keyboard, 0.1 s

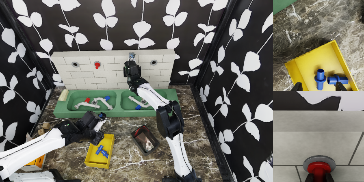R -26 597 749, -4 21 98, 100 0 4, 18. L -197 750 357, 22 90 38, 86 0 -51, 43. Camera 889, 0 74 67, 100 0 0

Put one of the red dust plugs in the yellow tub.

R> s1 x18 L> a1 r9 w10 i2 q1 l1
